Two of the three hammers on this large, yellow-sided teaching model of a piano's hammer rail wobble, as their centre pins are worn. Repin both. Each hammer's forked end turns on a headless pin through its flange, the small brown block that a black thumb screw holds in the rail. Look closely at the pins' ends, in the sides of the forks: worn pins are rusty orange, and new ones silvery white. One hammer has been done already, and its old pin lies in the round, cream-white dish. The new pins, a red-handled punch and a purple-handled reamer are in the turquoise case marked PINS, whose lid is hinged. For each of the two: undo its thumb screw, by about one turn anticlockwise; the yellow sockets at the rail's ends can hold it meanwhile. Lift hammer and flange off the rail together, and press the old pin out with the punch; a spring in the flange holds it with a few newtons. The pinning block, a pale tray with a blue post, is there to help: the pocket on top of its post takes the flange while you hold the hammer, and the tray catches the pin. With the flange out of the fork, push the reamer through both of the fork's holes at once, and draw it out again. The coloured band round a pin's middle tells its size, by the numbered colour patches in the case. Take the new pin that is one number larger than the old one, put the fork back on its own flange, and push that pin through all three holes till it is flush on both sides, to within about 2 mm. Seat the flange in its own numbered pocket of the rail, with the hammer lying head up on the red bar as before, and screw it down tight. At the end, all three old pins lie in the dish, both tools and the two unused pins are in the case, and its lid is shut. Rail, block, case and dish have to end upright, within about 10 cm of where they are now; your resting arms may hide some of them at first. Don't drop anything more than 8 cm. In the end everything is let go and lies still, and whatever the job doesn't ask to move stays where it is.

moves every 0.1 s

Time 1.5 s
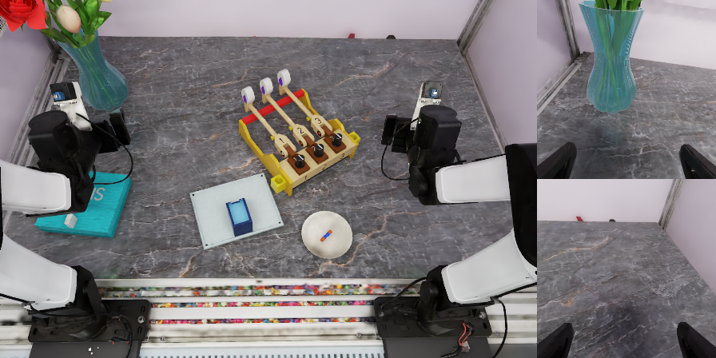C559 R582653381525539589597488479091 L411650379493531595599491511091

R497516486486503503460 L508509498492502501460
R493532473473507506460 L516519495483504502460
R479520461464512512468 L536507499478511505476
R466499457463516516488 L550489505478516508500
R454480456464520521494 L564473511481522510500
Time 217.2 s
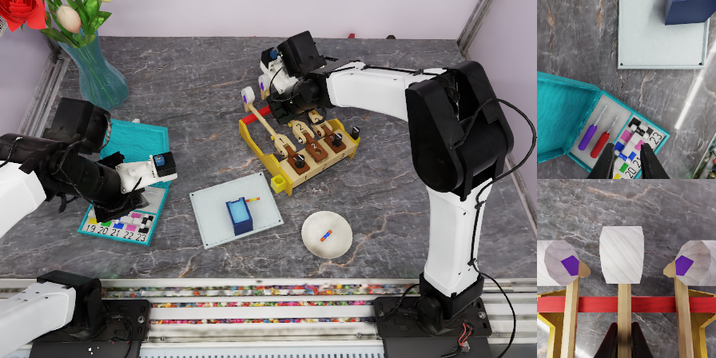C559 R506661393468582547583500556009 L442652330527593527533517407022

R499509500
R501509500500501500491
R501506500
R501505500
R501502500
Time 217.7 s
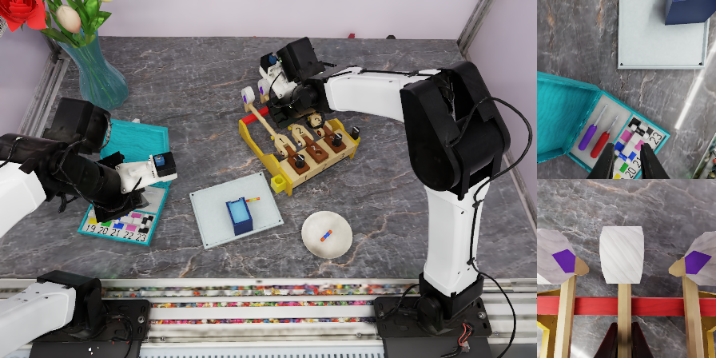C559 R506664393468582548582499557009 L442652330527593527533517407022

hold
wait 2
R501501500499501500535
R501501500499501500535
R501501500499501500525
hold
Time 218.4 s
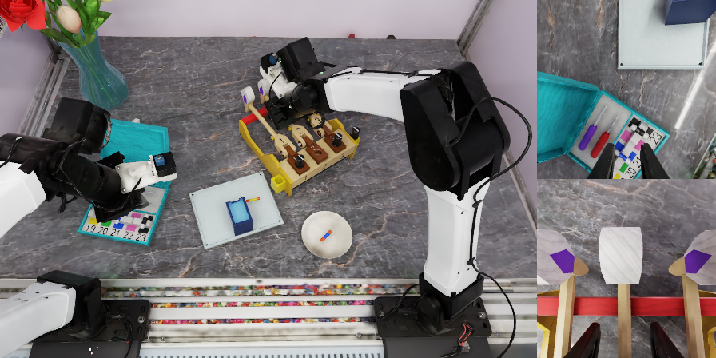C559 R506664393468582548583500556043 L442652330527593527533517407022

hold
hold
R508500489494500496500
R516499477488500492500
R529495460480500486500
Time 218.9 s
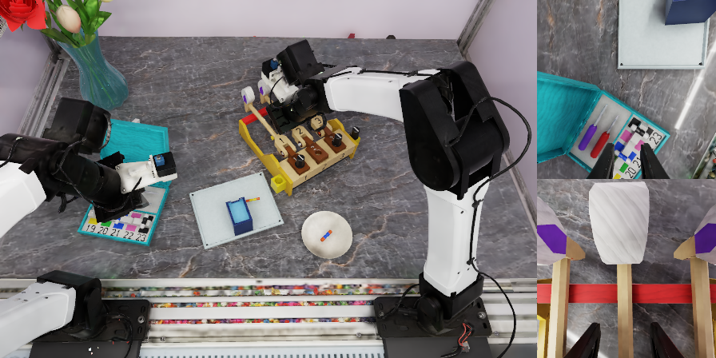C559 R508666389472587541583500556043 L442652330527593527533517407022

R537487449476500483500
R541478444476500482500
R543473440475499482500
R534473453481499486500
R522471472490499492500
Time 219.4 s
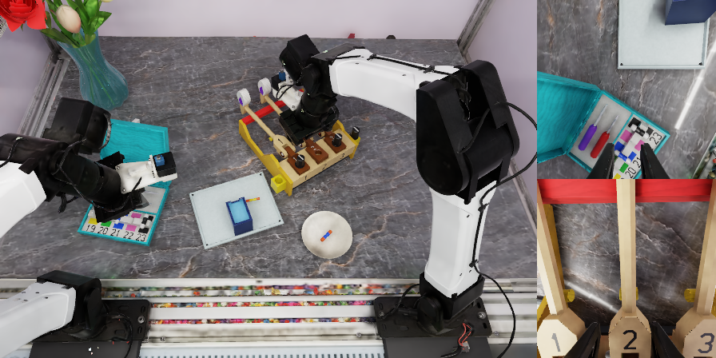C559 R518663374488598516583501555043 L442652330527593527533517407022

R514474486497499496500
R509476493
R507478498
R505478500503499500500
R504478501503499500500
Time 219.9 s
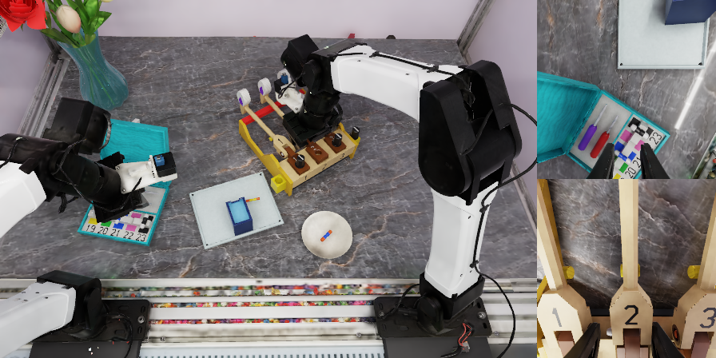C559 R520662371491599511583501555043 L442652330527593527533517407022

R504478502504499500500
R503481503504499501500
R503488501
R502497500
R501503500
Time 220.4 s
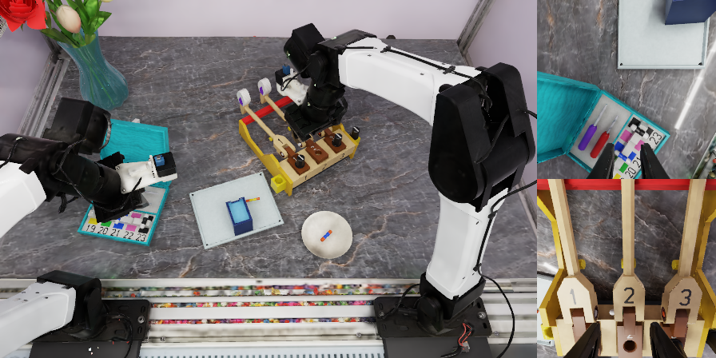C559 R520656371490598515583500556043 L442652330527593527533517407022

R501504500
R500504501
R500504501
R500504501
R500504500
R500503500
R500503500
R500503500
R499505502
R499508503500499500500
R498511504
R498513504
R499515502
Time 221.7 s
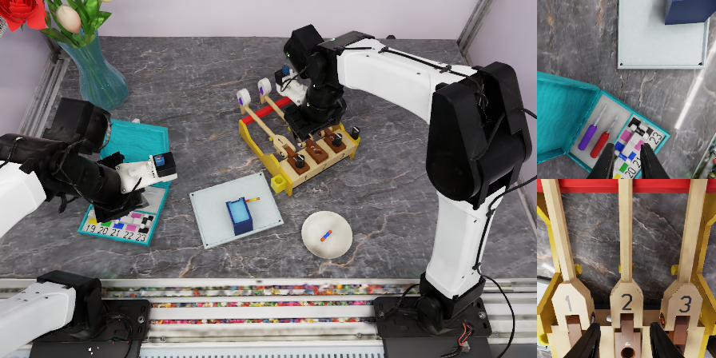C559 R520657372490598516582500557043 L442652330527593527533517407022

R500517500
R501518497
R502518495497499498500
R502515495497499498500
R502512496
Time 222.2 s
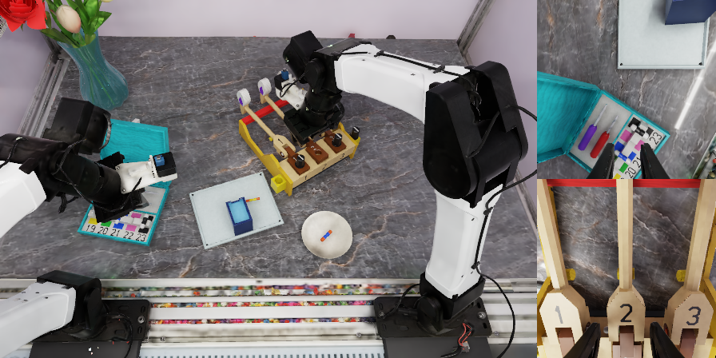C559 R520661372490598515582500557043 L442652330527593527533517407022

R501509496
R501508496
R501508496
R501507496
R501506497
R500503498
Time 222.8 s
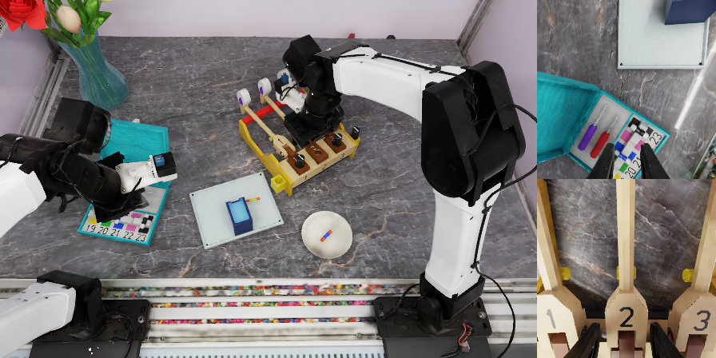C559 R521663372491599514582500557043 L442652330527593527533517407022

hold
hold
R501499500500500501492
R502499501500500501492
R501499501500500501484
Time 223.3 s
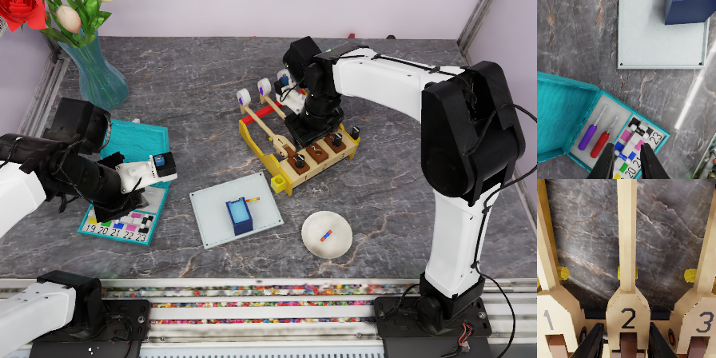C559 R521663371491599514582500557033 L442652330527593527533517407022

R501498501501500500484
R501498501501501500484
R500498500500500501484
R500498500500500501492
R500498500500500501492
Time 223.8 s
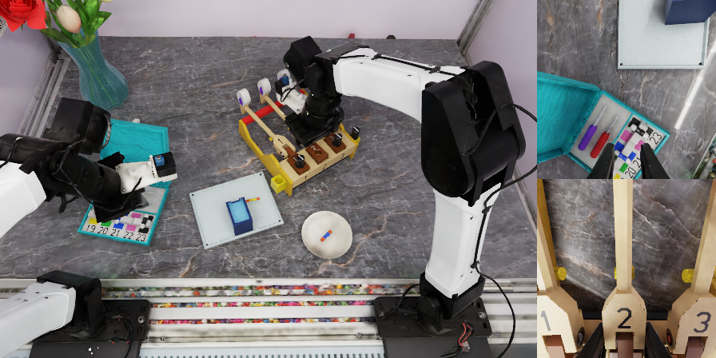C559 R521663372491599514582499557030 L442652330527593527533517407022

R500498500500500500492
hold
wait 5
R500499500500500500514
R500499500500500500511
R500499500500500500507
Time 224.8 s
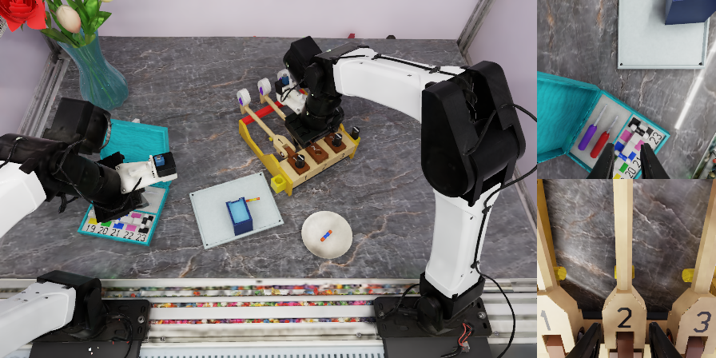C559 R521663372491599514582499557041 L442652330527593527533517407022

hold
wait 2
R502491496498500499500
R505484491496500498500
R505469491497499498500
R505457492498497498500
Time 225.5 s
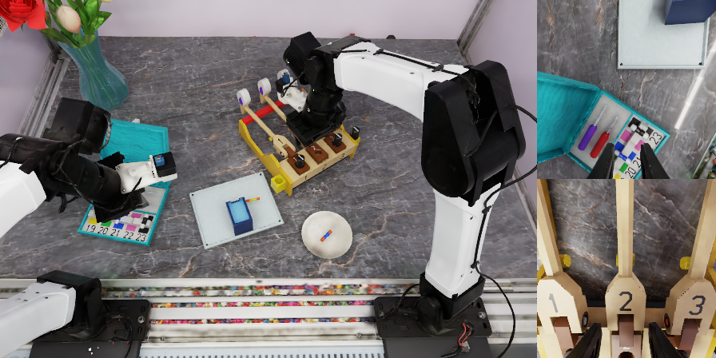C559 R522659370493599510582500558041 L442652330527593527533517407022

R519458498498481496500
R535464503498465495500
R551477507496454492500
R557488507495448491500
R552497508495447492500
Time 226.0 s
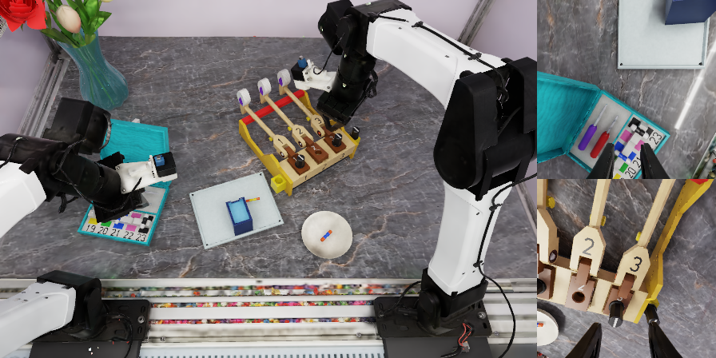C559 R538649375497600506554496584041 L442652330527593527533517407022

R547506510495448493500
R532517507495461494500
R520525503495473496500
R508522499495484497500
R501517497496490498500
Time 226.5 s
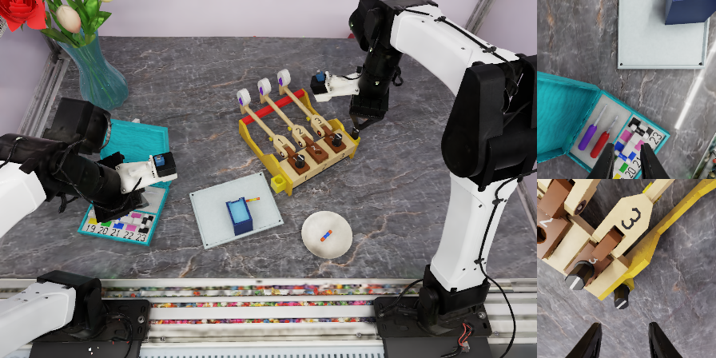C559 R549651378500600503519497598041 L442652330527593527533517407022

R500512498497495499500
R499511497497497499500
R499511497497498499500
R499511496497499499500
R500510496497500499500
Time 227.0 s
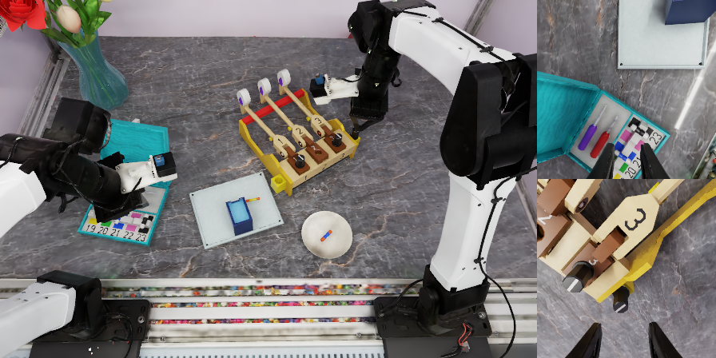C559 R549653378500600502516498599041 L442652330527593527533517407022

R500507497
R500503499
hold
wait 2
R498508503502500500500
R496516506504501501500
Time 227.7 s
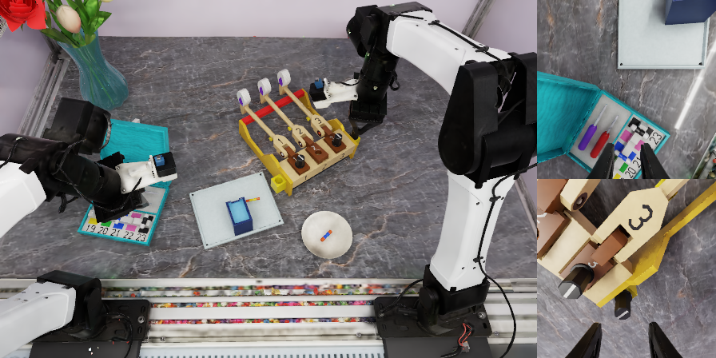C559 R550656377501600500516499599041 L442652330527593527533517407022

R496522502502501500500
R496522498500500500500
R495514500
R496507501
R497502503501501501492
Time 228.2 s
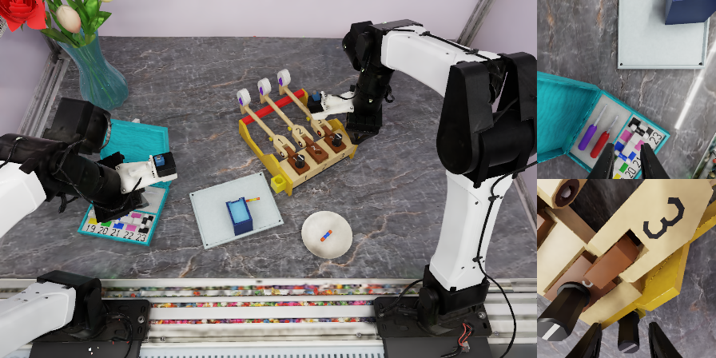C559 R549662376501600499516501599039 L442652330527593527533517407022

R497501503501501501492
R497501503501501501484
R497501503501501501484
R497501503501500501484
R498501503501500501487
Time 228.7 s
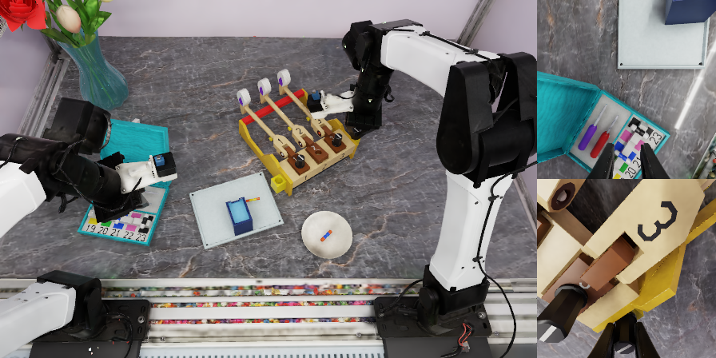C559 R549662376501600500516500599016 L442652330527593527533517407022

R498501500500500500489
R498501500500500500490
R498501500500500500494
R498501500500500500494
R498501500500500500494
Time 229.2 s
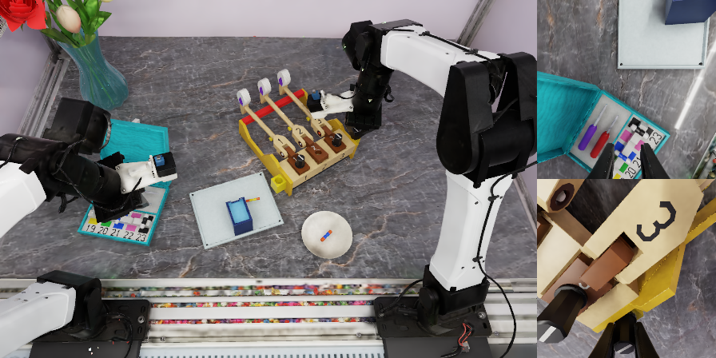C559 R549662377501600500517500599015 L442652330527593527533517407022

R498501500
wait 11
R499497498
R500493495498499500490
R500487494497499500490
R501481492496499500490
R501469491496500500490
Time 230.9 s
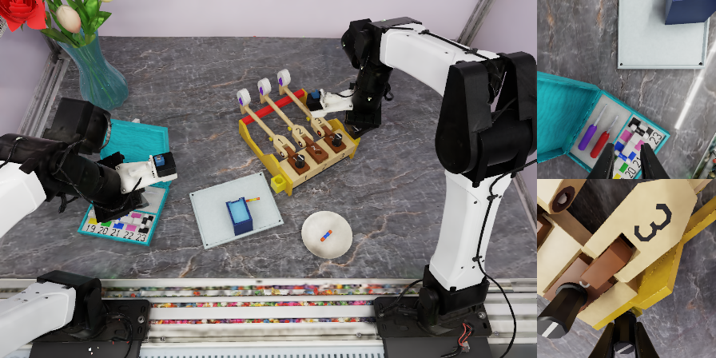C559 R549661377502600500517500599015 L442652330527593527533517407022

R502460488496500500490
R499446487499498500490
R495435487502497501490
R476441477504489501490
R459449467505483501490
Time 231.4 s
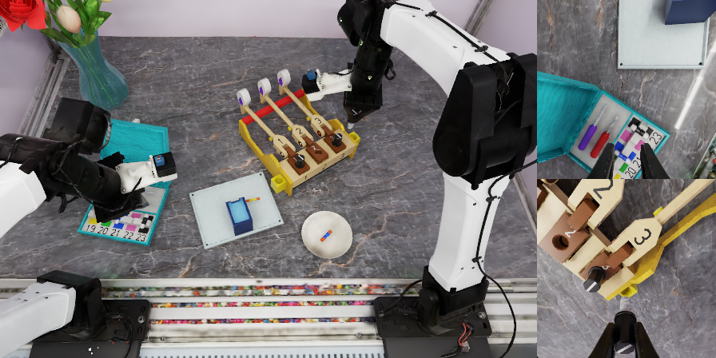C559 R543647376501600502511498599015 L442652330527593527533517407022

R448467458503479500490
R447481458502479500490
R471498472501487499490
R493509486501494499490
R508508496501500499490
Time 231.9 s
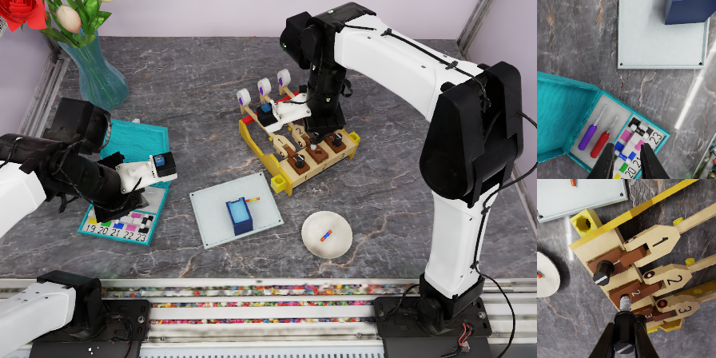C559 R524648362502600499488501599015 L442652330527593527533517407022

R512503499501501500490
R511495500
R510491500
R509488500
R509487500
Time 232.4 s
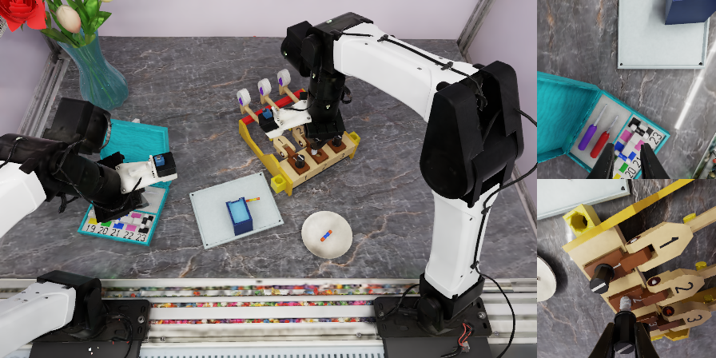C559 R525651362502600499488502599015 L442652330527593527533517407022

R509487500
R509487500
R508487500
R506488499
R503493498
R502498498
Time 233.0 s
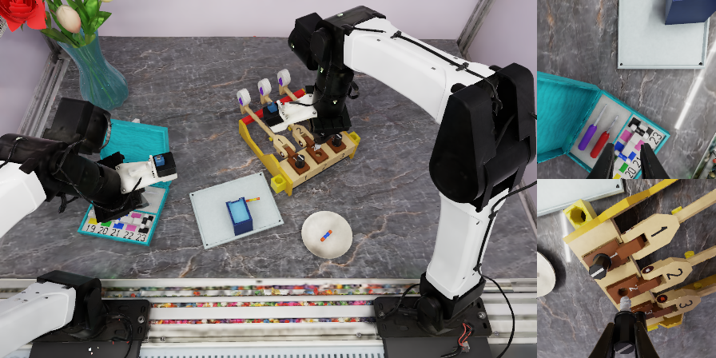C559 R527648363500600502489498599015 L442652330527593527533517407022

R502501498
R501502499
R501502499
hold
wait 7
R501505502500496501490
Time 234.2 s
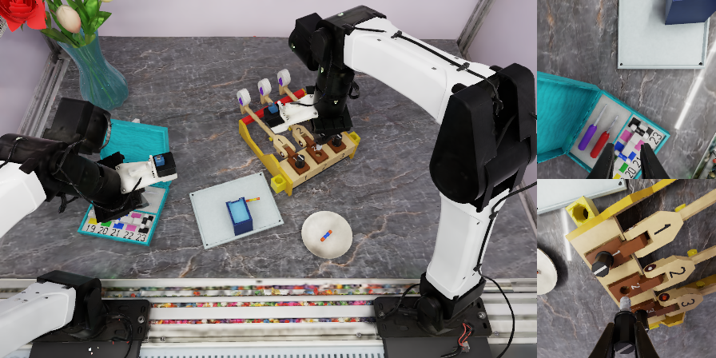C559 R527648362501600501488499599015 L442652330527593527533517407022

R502508504500491502490
R502510504500484502490
R500509505501479502490
R497509504501475502490
R495509504501473502490
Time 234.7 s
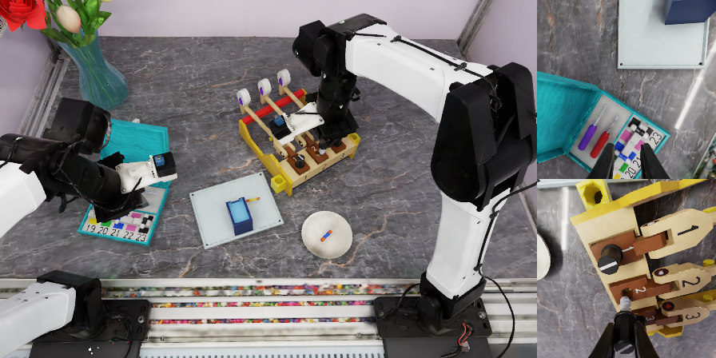C559 R529651362502600500469500595015 L442652330527593527533517407022

R495509503501473502490
R496510503501473502490
R497509501500478501490
R498509500500483500490
R499509499499489500490
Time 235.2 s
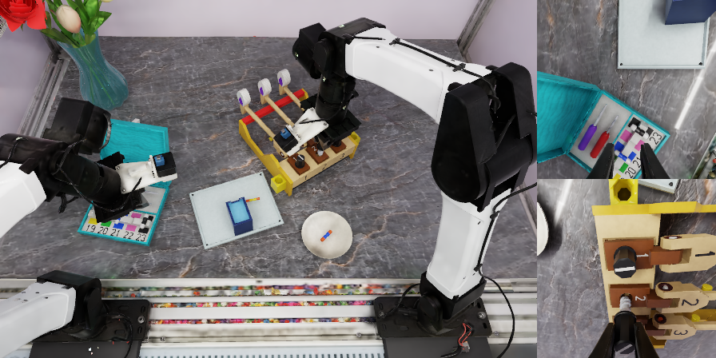C559 R529653363501600501445499584015 L442652330527593527533517407022

R499508499499493500490
R499508500499496500490
R499508499
R499508499
R499508500
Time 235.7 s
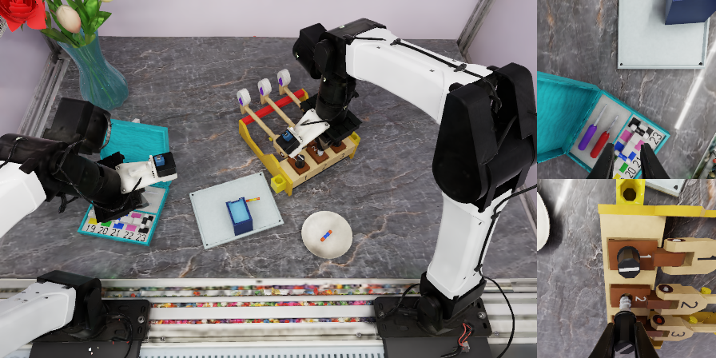C559 R528653363500600501442499581015 L442652330527593527533517407022

R499508500
R499506501
R500505501
R500503501
hold
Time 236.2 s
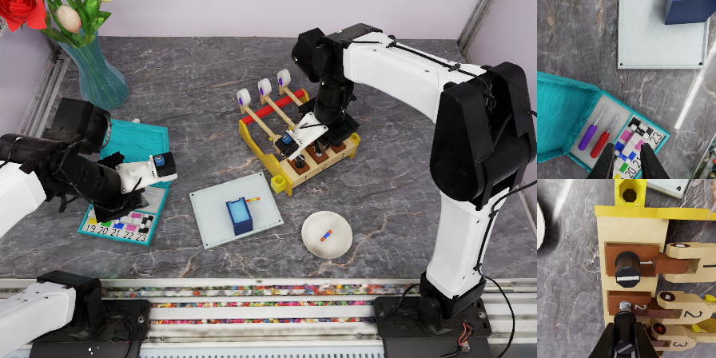C559 R528655363500600500441500581015 L442652330527593527533517407022

hold
hold
R500498500
R500498500
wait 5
R500499501500494500490
R499500502501487501490
R499503502501478500490
R498505502501471500490
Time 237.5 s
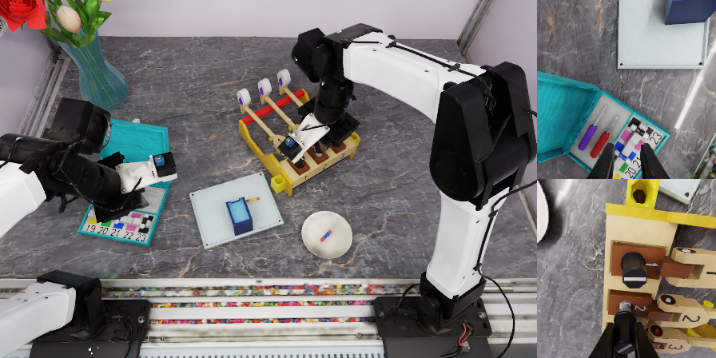C559 R528655363500600501432499573015 L442652330527593527533517407022

R499506501500474500490
R499507500500478500490
R500507500500486500490
R500507500500491500490
R500506501500495500490
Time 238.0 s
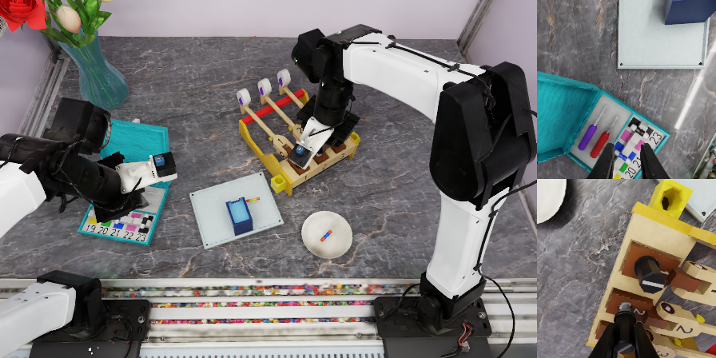C559 R528656363500600501418499557015 L442652330527593527533517407022

R500505500
R499505500
R499505500
R500505500
R500504501
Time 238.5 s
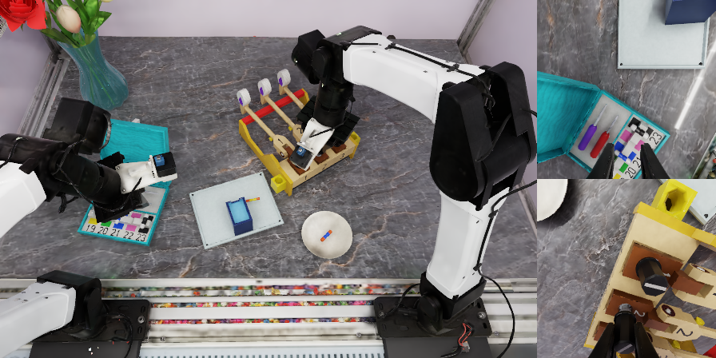C559 R528656363500600501417499556015 L442652330527593527533517407022

R500503500
R500503499
R501503499
R501503499
R501503499
R500503499
R500503499
R501503499
R501503499
R501503499499516500508
R500503499499530500500
R500503499499552500500
R500503499499569501500
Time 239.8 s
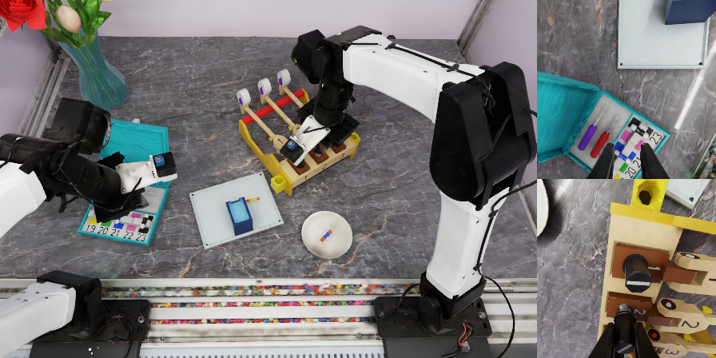C559 R528656363499600501436499577016 L442652330527593527533517407022

R501504498499579501500
R501504498499583501500
R500504498499585501500
R500504497498586501500
R500504498499586501500
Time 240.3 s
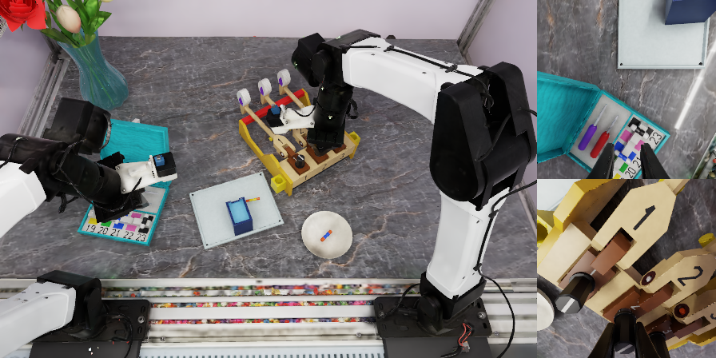C559 R528658362499600500527500596016 L442652330527593527533517407022

R498499500500586501500
R499499499499586501500
R499499499499587500500
R499499499499587501500
R499499499499587501500
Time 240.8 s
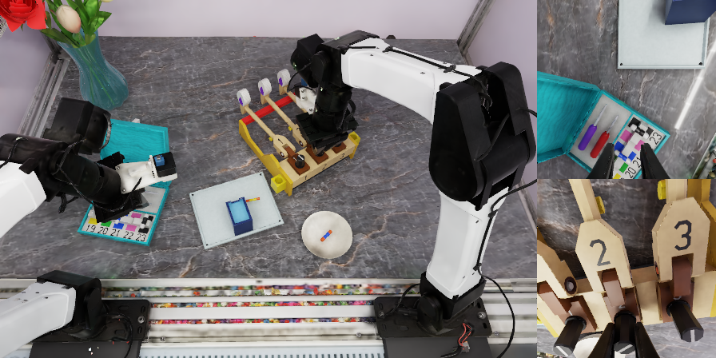C559 R528658362499600500596501528016 L442652330527593527533517407022

R499499500500586500500
R499499500500586500500
R499499500500586500500
R499499500500586500500
R499499500499585500500
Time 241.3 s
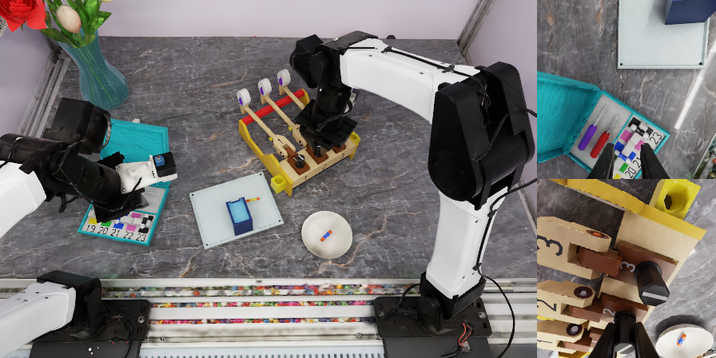C559 R527658362499600500575501434016 L442652330527593527533517407022

R500499501499584500500
R500498501500569500500
R500498502500555500500
R500498502500535500500
R500498502500521500500
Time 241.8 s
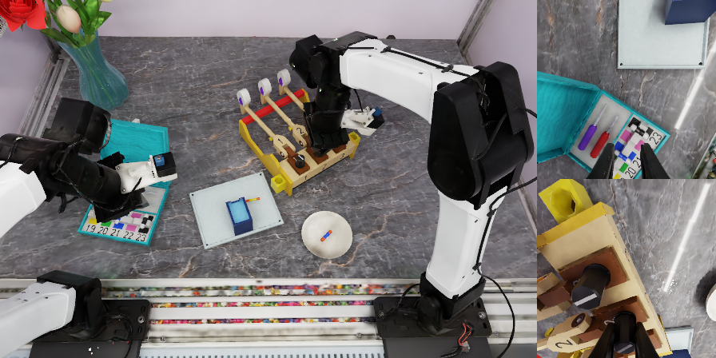C559 R527659362499600500515500401016 L442652330527593527533517407022

R500498502500512500500
R500498502500507500500
R500497501500504500500
R499497501500503500500
R499498501
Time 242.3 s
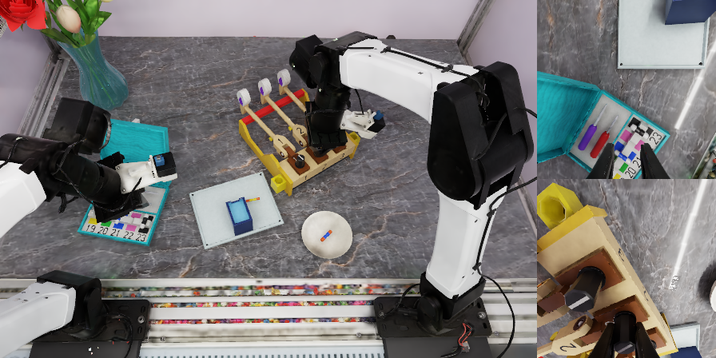C559 R527659363499600500508500400016 L442652330527593527533517407022

R499498501
R500498501
R500498501
R500498501
R499498501
R499498501
R499498501
R500498501
R500498501501500500522
